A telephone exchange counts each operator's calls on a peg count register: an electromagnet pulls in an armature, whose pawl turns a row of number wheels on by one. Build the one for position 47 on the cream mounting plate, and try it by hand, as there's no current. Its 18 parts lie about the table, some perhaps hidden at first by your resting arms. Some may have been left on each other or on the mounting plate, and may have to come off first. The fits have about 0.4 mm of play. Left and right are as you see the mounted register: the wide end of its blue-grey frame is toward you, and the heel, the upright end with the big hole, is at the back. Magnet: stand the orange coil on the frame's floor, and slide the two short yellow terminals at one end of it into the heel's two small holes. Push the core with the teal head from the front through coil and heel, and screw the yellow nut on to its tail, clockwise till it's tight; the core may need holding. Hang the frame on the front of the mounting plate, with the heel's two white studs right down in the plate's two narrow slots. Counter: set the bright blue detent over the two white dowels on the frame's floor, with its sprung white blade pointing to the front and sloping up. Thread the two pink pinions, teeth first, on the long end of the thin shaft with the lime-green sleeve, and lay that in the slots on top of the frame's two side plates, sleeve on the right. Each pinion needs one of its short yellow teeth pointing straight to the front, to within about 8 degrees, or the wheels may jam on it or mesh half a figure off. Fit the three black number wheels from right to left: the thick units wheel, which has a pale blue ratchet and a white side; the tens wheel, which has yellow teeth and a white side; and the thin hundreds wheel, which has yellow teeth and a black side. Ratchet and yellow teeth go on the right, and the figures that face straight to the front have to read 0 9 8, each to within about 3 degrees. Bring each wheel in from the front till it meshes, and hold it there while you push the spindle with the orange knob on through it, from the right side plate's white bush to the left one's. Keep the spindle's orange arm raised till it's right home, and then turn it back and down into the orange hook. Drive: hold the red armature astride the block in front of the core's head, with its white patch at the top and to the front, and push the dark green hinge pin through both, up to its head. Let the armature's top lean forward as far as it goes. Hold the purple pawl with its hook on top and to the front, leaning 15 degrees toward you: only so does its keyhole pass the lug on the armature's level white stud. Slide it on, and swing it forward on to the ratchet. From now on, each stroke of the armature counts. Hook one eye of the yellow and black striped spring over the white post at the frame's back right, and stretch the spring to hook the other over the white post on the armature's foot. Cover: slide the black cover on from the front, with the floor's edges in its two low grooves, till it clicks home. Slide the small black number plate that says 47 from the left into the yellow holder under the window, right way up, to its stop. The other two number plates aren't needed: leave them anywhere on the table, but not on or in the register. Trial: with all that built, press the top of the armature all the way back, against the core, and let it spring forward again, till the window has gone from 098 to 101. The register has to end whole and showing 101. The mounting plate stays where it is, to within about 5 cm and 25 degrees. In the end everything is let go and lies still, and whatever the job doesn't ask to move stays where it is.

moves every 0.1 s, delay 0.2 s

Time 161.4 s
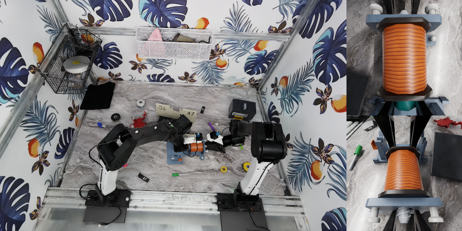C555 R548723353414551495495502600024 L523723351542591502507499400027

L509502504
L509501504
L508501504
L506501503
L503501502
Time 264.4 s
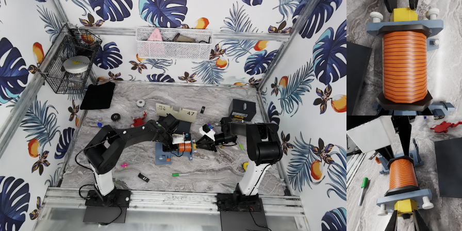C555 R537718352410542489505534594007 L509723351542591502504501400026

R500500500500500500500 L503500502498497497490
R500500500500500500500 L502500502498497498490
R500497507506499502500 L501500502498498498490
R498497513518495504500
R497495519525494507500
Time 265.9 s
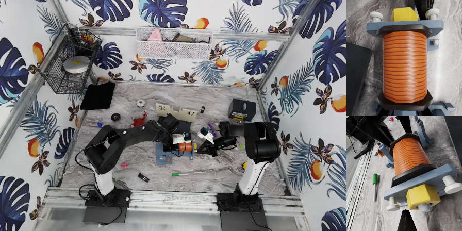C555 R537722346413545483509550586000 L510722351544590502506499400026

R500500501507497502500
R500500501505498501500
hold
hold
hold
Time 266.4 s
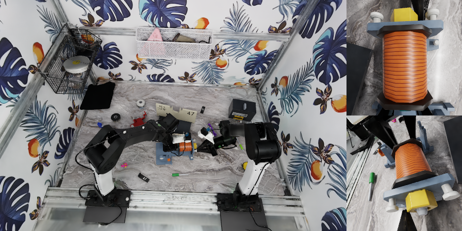C555 R537722347413545483505543590000 L510722351544590502506499400026

hold
hold
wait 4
R504499499 L499500500501500501514
R508499498 L499499501500500500508
R510499498 L498499501
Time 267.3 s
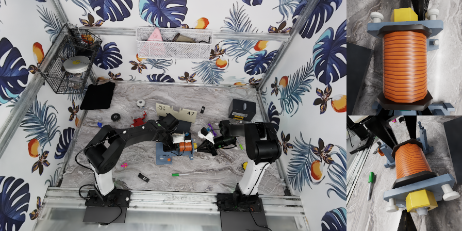C555 R537722347412546484505542591000 L510723351545589501507498400028

R512499496 L496496505504499502500
R513497495496499499500 L495496504504499503500
R514495494495498499500 L493497504504499504500
R514493493494498498500 L489491503504499504500
R514492492493498498500 L486485503504499504500
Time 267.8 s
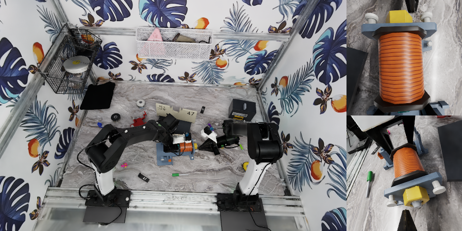C555 R541720349411545487506538592000 L511723350547588497506494400033

R510497490493498498500 L483480502504499504500
R506500489493498497500 L483475502504499504500
R503503488493498497500 L484474503505499503500
R503504489493498497500 L486475505506499503500
R503504489493498497500 L487476507506499503500
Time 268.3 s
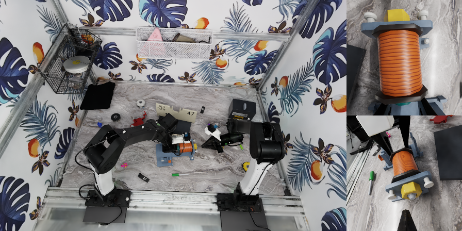C555 R544717350411544488506537593000 L509721349546589496505492400033

R503504489493498497500 L488476508506499502500
R503504491494498497500 L488475510507498502500
R502505493495499497500 L489476512508498502500
R502505496497499498500 L491478512508498502500
R501504498 L492481512509498502500
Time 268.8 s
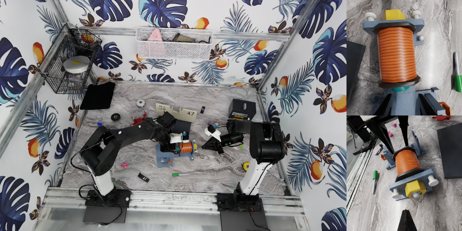C555 R544717348412544485505541591000 L507718348545589494505491401033

R501503499 L492483512508498502500
R500503500 L492484512508498502500
L492484512508498502500
L492484512508498502500
L493486512508498502500
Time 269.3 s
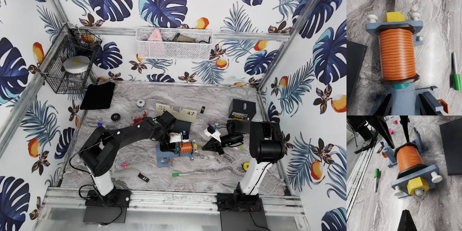C555 R544718347412545484505543590000 L507717348546589494504491400033

L494492510506498502500
L495499506504498503500
L496503503502499503500
L498502501
hold
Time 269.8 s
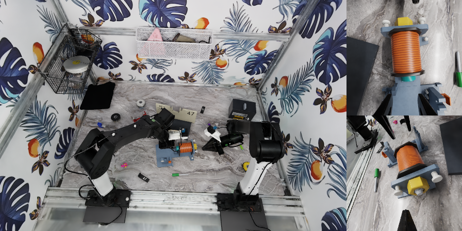C555 R544718347412545484505543590000 L506713351545589502506499400033

hold
L502501499
L502501499
L502501499
L502501499
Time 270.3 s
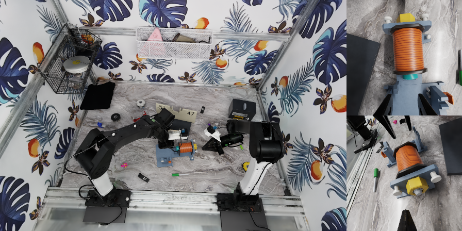C555 R544718348412545484505542591000 L505713351544590502507499400033

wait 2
R499501502503498501540 L503503498498499499500
R498502504508496502540 L504505498497498499500
R497502506512494503529 L506507497497497499500
R497502508515492503505 L507509496496496499500
R496502511519491504500 L508514493494496500500
R494504513522490504500 L508520491493496501500
R493504511525490504500 L506518492493497501500
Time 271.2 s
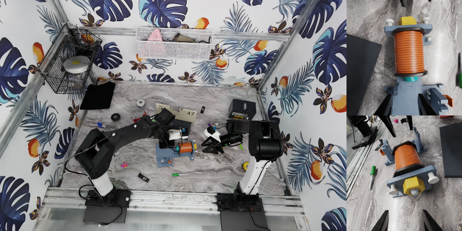C555 R544719350412545484500532595043 L507713351545589503509498400033

R493503511526491504500 L503514493495498501500
R494502510528493505500 L501510494496498500500
R494501507529495505500 L501509495497499500500
R494498504530497505500 L500509494497499500500
R494492505532498506500 L500509494496500501500
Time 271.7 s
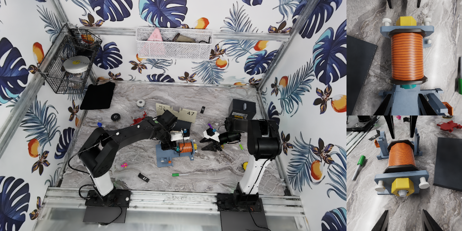C555 R543723353412547489491506599043 L508715351544590501511496401033

R494487508533498506500 L500508494496500501500
R493487509533498506500 L500505496
R493488508533498506500 L500502497
R493488507533498507500 L500500498
R494488508533498507500 L499501498
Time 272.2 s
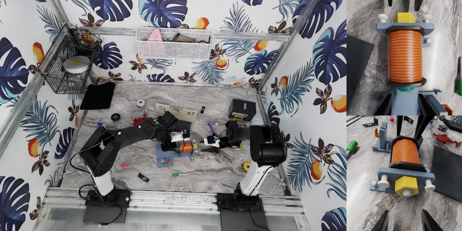C555 R543724353411546503490474596043 L508717350544590499512493401033

R494486509533498507500
R494485509534498506500
R494484509534498506500
R494483508534498506500
R494483508534498506500
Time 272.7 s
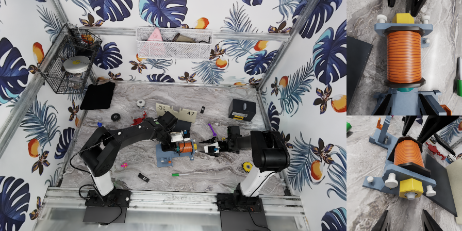C555 R542724353410539517491444583043 L508717349544590499512493401033

R494482507534498506500
R494482507533498506500
R494486504530498506500
R494489502527498505500
R495490501520498504500
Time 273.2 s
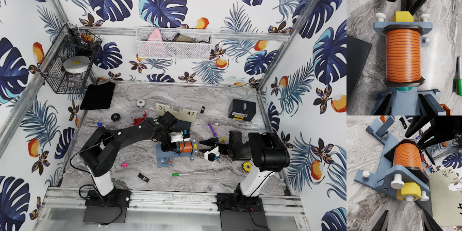C555 R541723353408529528493420560043 L508718349544590498512492401033

R496488502513498503500
R497489501508499502500
R497491499505499502500
R497493498504499502500
R497494497503499501500
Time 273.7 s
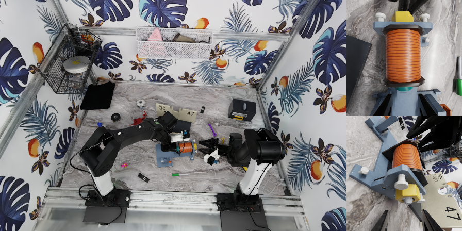C555 R541722354408523531495413549043 L508718349544590498512492401033

R497496497
R498496497
R499496499
R499497500
R499497500
